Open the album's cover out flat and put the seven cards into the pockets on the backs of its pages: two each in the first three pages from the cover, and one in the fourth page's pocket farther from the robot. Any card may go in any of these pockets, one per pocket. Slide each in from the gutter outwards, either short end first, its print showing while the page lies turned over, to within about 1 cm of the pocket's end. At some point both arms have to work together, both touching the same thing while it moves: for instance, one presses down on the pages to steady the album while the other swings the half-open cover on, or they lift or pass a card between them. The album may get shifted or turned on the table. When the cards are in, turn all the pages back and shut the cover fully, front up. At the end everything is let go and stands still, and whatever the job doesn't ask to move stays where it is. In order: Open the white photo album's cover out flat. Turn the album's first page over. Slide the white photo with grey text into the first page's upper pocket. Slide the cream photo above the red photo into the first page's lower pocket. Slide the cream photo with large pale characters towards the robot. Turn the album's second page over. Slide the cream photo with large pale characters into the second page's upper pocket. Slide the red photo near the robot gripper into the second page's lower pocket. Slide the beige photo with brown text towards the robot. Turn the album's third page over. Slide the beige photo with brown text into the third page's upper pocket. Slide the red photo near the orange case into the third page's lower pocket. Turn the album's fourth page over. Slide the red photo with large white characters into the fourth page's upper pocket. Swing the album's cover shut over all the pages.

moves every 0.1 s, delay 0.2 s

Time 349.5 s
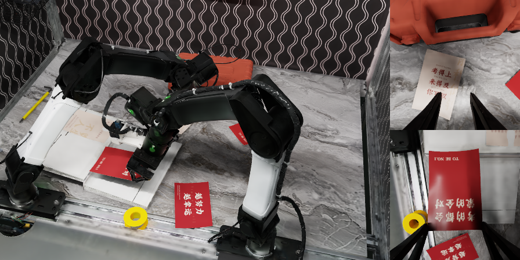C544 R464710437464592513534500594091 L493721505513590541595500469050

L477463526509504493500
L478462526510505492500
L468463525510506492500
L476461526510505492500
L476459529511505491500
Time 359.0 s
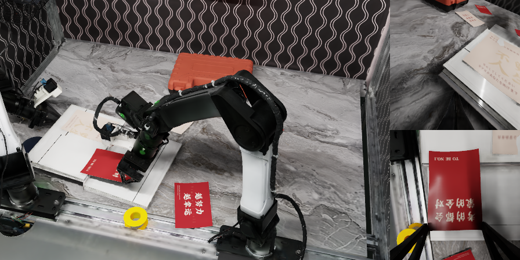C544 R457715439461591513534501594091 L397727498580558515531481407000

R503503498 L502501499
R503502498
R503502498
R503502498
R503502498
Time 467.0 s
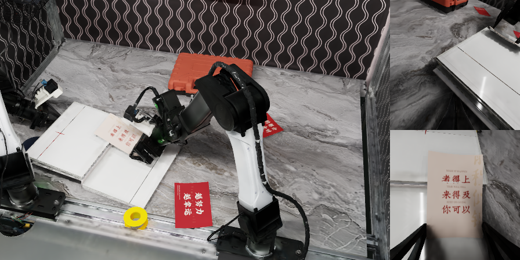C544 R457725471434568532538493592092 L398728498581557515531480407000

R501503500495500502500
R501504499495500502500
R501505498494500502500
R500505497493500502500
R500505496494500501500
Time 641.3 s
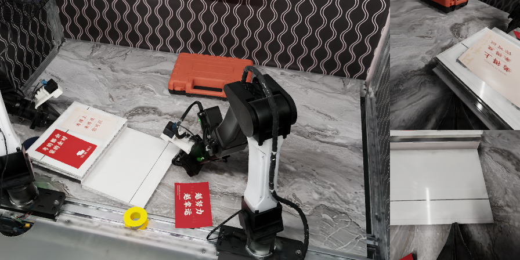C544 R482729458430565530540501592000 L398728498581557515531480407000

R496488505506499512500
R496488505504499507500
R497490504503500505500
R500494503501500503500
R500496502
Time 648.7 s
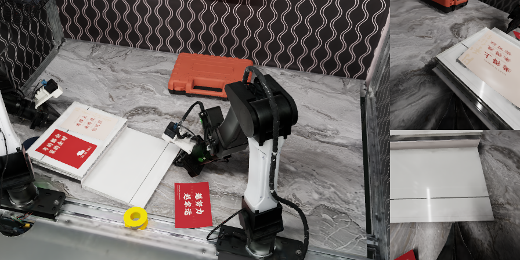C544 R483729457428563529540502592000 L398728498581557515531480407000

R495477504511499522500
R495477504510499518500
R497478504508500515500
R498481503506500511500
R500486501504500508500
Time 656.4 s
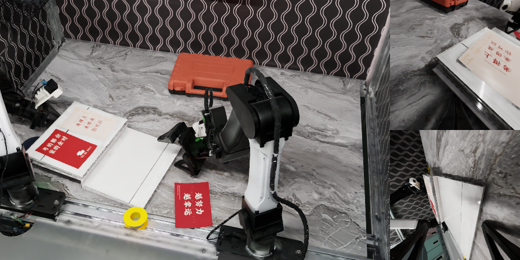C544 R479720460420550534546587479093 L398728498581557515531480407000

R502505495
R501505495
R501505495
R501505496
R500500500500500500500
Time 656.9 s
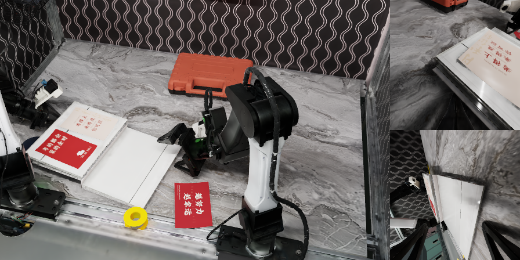C544 R478720460420549533545587481093 L398728498581557515531480407000

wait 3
R499500501
R498500501
R497500502
R497499503
R496499503
R495499504
R494498504
R494498505
R495497505
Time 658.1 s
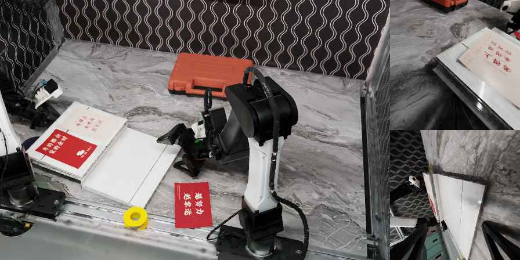C544 R478720459419549533545587481093 L398728498581557515531480407000

R495497506
R495497507
R494497507
R495497507
R496497507
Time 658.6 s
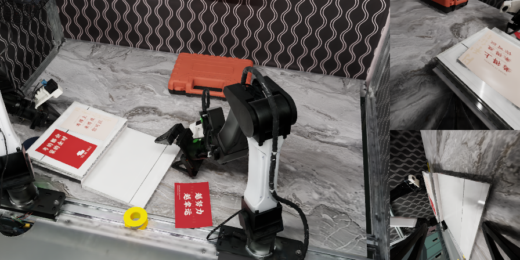C544 R476720459419549532546587481093 L398728498581557515531480407000

R497496507
R497496506
R497496506
R497496506
R500500500500500500500
R500500500
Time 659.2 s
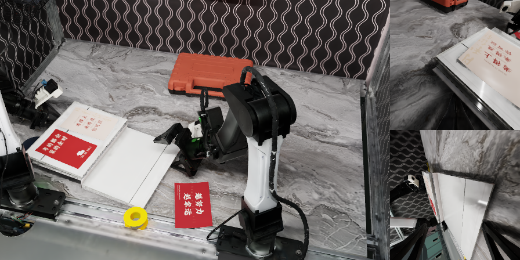C544 R476720460419550532546587480093 L398728498581557515531480407000

hold
hold
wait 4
R499500500
R499500500
R498500501
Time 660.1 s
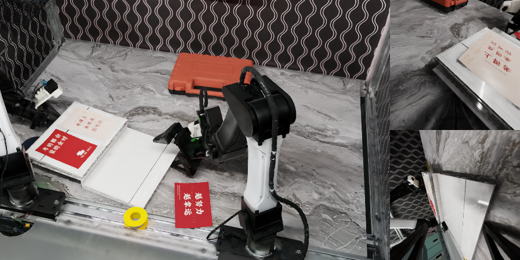C544 R475720460419550532546587480093 L398728498581557515531480407000

R497499501
R496499501
R495499502
R494498502
R493498503
R494497503
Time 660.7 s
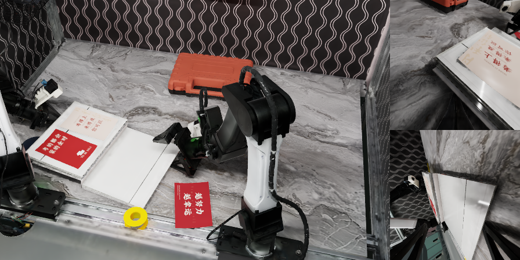C544 R475720460419550532546587481093 L398728498581557515531481407000

R494496502
R495496502 L501499498
R495495502 L501499498
R495494502 L501499498
R495493502 L501499498
R500500500 L501499498
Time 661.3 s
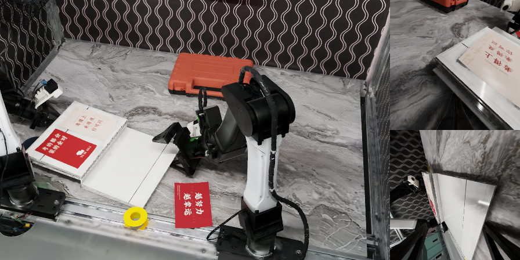C544 R475720460420550532546587480093 L397728498581557515531482407000

L501499498
L501499498
L501499498
L501499498
hold
L501499498
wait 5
R499499500
R498498500
R497497501
R497496501
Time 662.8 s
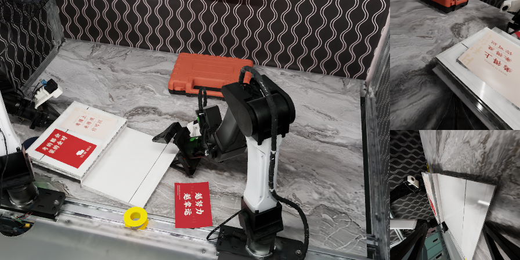C544 R475720460420550532546587480093 L397728498581557515531481407000

R496495501
R496493502
R495491502
R495489502
R494487502
R493484503
R491480504
R490477504
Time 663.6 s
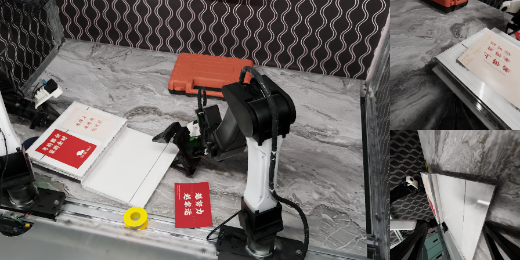C544 R475721460421552532547585478093 L398728498581557514531480407000

R489472505503499503500 L500501502
R489468506504499503500 L499501502
R491471507504500503500 L499501503
R494477506504500503500 L498501504
R496483505503500503500 L498501504
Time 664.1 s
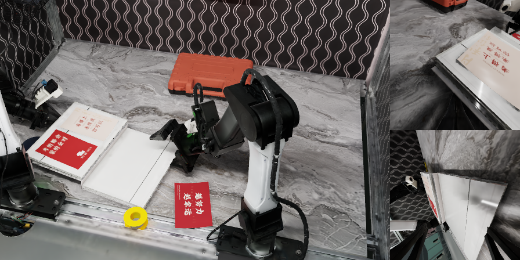C544 R473717460421553530548585478093 L398727497581557514531478407000

R496485505503500503500 L498501504
R496485505503500503500 L498501504
R496485505503500503500 L498501504
R496485505503500503500 L498501504
R496487504503500502500 L498501504
R497492502 L498501503
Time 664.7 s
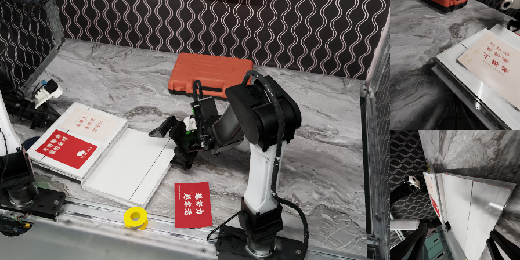C544 R473715461420552531547585478093 L398727497581557514531479407000

R499497500 L499500502
hold
hold
hold
hold
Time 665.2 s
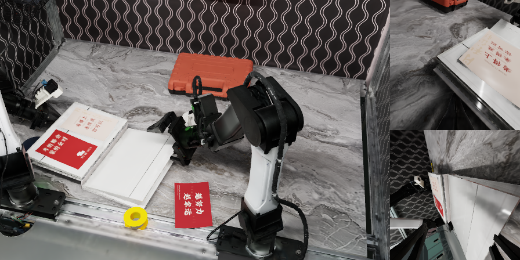C544 R472712462420550532546587480093 L398728498581557514531480407000

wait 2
R499494500
R499486500499501499500
R495471502
R492460505
R487453508
R483452509497503498500
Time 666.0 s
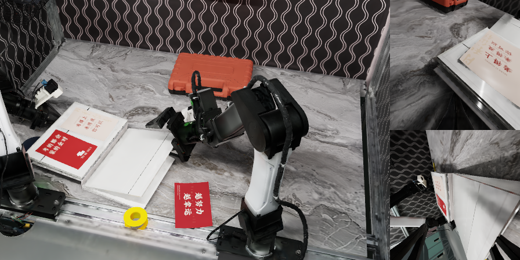C544 R470704462419549532545587481093 L398728498581557514531480407000

R476455511496503496500
R470458513495503495500
R463465517494504494500
R457476521493504493500
R459496522491505492500
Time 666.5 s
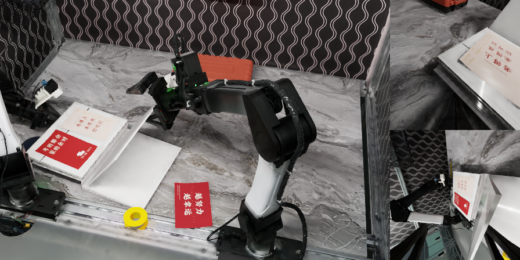C544 R457677467417545532543589486093 L398728498581557514531480407000

R464507521492505492500
R468511520493505492500
R479513516494505493500
R476513517496504494500
R472516519496504494500
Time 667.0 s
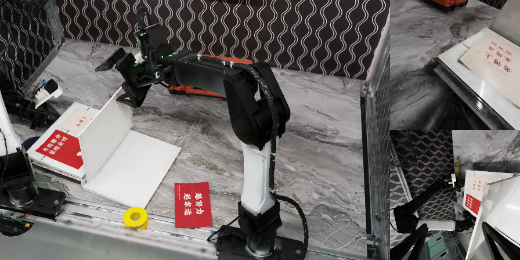C544 R439670474419550530547586482093 L398728498581557514531480407000

R463517523497503495500
R474518517497503495500
R476525516497503495500
R475529517497504495500
R472528520499504496500
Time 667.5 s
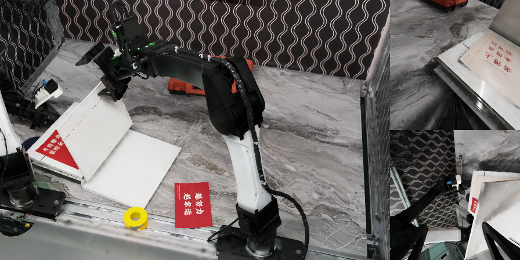C544 R428671479421553529549585480093 L398728498581557514531480407000

R470536518498503496500
R471540518498503497500
R478533517499503498500
R480536516500503498500
R481538516501503499500
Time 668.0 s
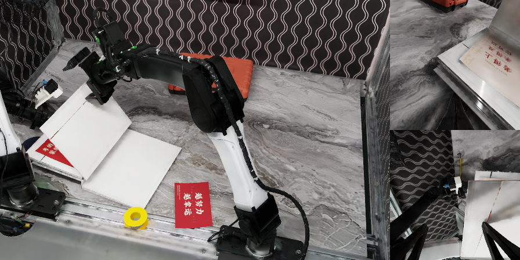C544 R417680484422555529551583478093 L398728498581557514531480407000

R495530508503503496500
R512524499504502493500
R529514490504501490500
R539503485506500488500
R543487485508500489500
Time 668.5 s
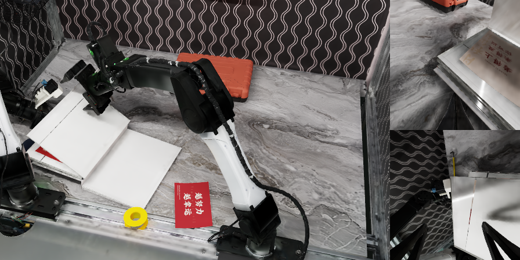C544 R417692483426561528556579476093 L398728498581557514531480407000

R534486491508500492500
R535495489506500490500
R538508486505500487500
R546516481503500483500
R538513487503500486500
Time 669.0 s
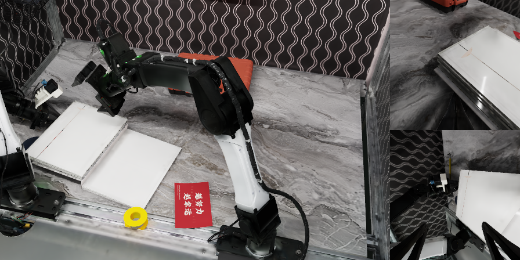C544 R428686475430564530563576483093 L398728498581557515531480407000

R536510487505500487500
R538514484505500486500
R545519478505500483500
R536515485504500486500
R535514485505500486500
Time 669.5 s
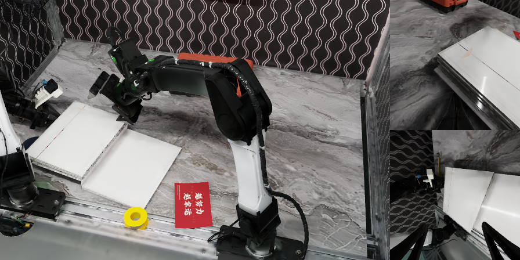C544 R441688467439573531573567487093 L398728498581557515531480407000

R535516482505499485500
R542521475505499483500
R534517480504499485500
R534515482505499485500
R536517481505499484500
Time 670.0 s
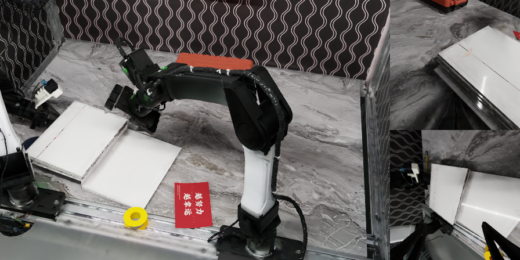C544 R453691458448579533581558491093 L398728498581557515531480407000

R543521475504499482500
R536518481503500485500
R535518482504500485500
R537521480505500484500
R542525474504499481500
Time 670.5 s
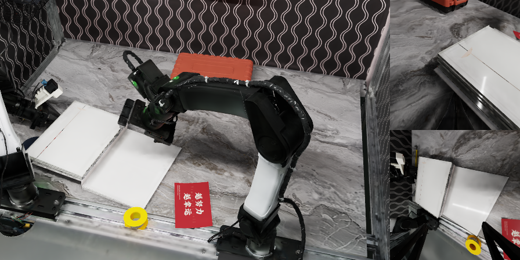C544 R463693450456582536588548496093 L398728498581557515531480407000

R534519482504500484500
R533520484504500484500
R535524481504500484500
R540529475504500482500
R541529473505500481500
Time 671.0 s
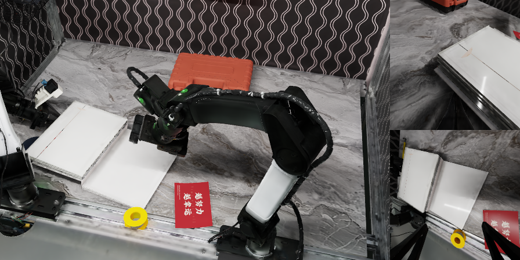C544 R473698441467586538593536500093 L398728498581557515531480407000

R541528475506501481500
R541528477506502482500
R542529477506503482500
R542528478506503482500
R541527479506503482500
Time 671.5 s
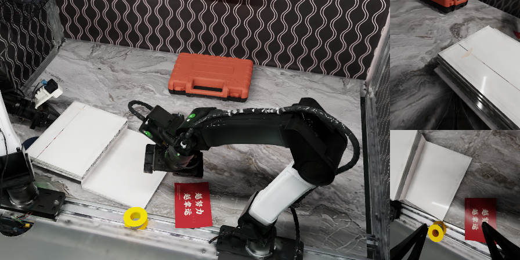C544 R484707428478589541598520507093 L398728498581557515531480407000

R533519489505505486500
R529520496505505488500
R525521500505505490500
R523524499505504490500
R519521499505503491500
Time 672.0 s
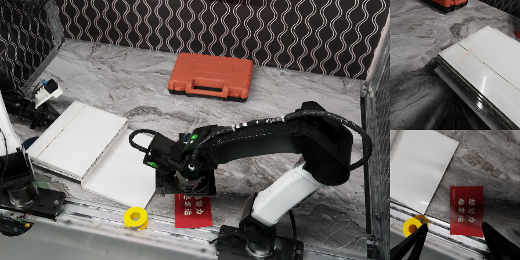C544 R492714421489590543599509508093 L398728498581557515531480407000

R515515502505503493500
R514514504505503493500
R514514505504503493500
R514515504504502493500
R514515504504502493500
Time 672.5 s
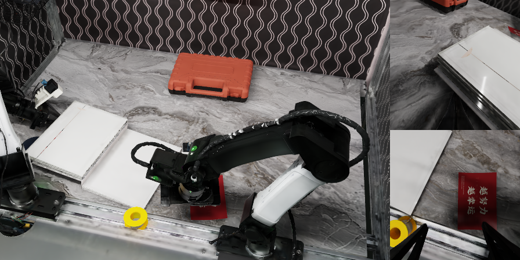C544 R494719419492590544600506507093 L398728498581557515531480407000

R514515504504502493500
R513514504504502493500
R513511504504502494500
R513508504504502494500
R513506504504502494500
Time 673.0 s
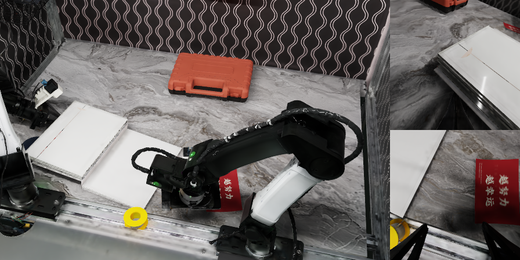C544 R494723419493590544600504507093 L398728498581557515531480407000

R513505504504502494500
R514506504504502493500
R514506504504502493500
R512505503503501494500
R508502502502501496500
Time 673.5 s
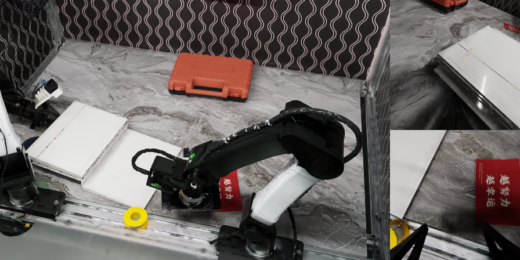C544 R495724420494589546600503506093 L398728498581557515531480407000

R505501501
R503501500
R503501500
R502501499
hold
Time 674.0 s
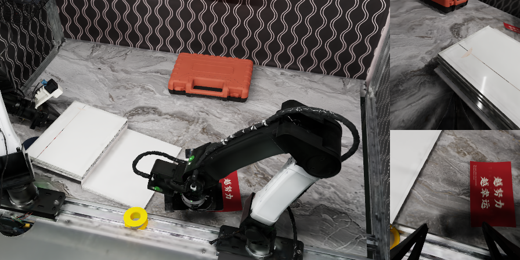C544 R497724420497588548600500505093 L398728498581557515531480407000

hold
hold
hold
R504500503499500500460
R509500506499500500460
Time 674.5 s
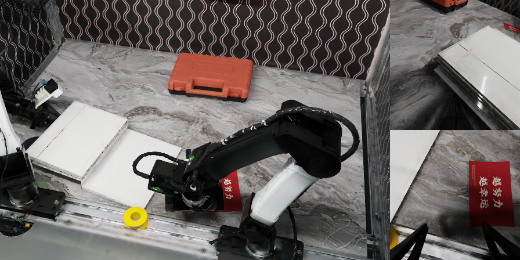C544 R497724420498588548600499506093 L398728498581557515531480407000

R516499511499500501476
R519499515
R519499516
R517499516499497501500
R515500515499495501500
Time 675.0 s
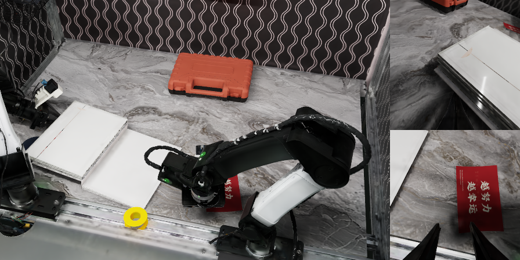C544 R506724425501588548600498500052 L398728498581557515531480407000

R511499514499495502500
R506499511499494502500
R502501508499494503500
R500503507499494503500
R499503506500495504500
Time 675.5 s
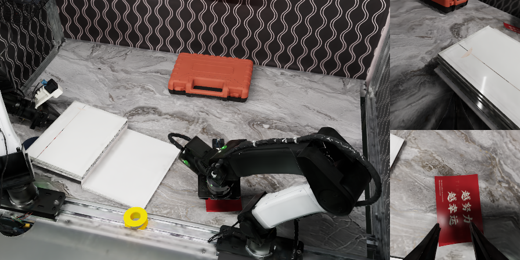C544 R514725430504588547600496499052 L398728498581557515531480407000

R496501506500495504500
R494501506501495505500
R495502507501496505500
R496503506501496505500
R495502507502497505500
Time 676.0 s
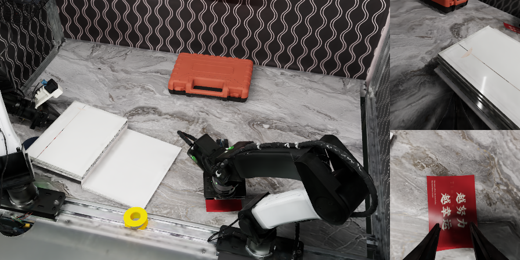C544 R517727431504589546600495501052 L398728498581557515531480407000

R492499506502497505500
R490498506502497505500
R490496506502497505500
R491497505502498505500
R492497504501498505500
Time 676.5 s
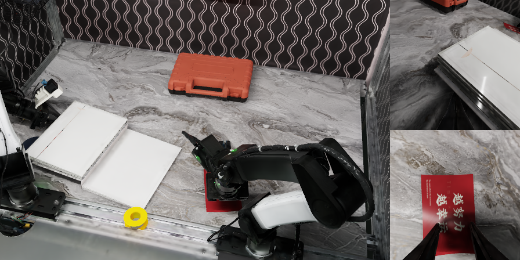C544 R518729431503589546600496502052 L398728498581557515531480407000

R492497504501498505500
R492497504501498504500
R494498503501499503500
R496498502
R498499501
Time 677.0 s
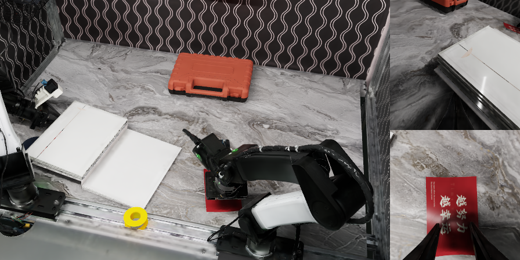C544 R516728432499589546600499504052 L398728498581557515531480407000

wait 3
R500502500
R500504500
R501505500
R501506500
R502507499
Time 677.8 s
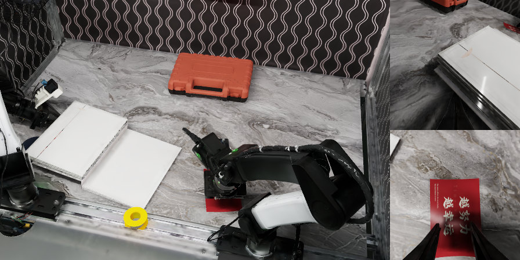C544 R515728433497588548600501504052 L398728498581557515531480407000

R502507499
R502507499
R501507499
R502507499
R502507499
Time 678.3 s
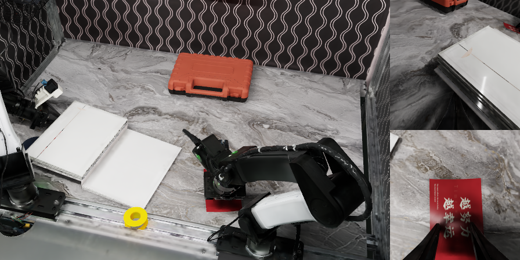C544 R515729433497588548600501504052 L398728498581557515531480407000

R502505499
R502505498
R503505497
R504505496
R504505496
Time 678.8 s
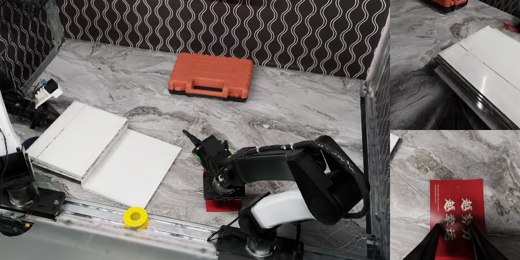C544 R515730433497587548600502504052 L398728498581557515531480407000

R500500500500500500500
hold
R500499500
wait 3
R500499504
R499499509
R499499513
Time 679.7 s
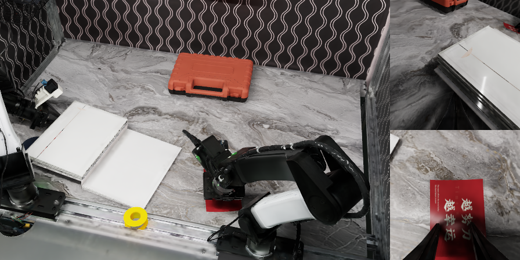C544 R515730434497587549600502504052 L398728498581557515531480407000

R497499514
R495499515
R495499515
R494499515
R494499515499498500500
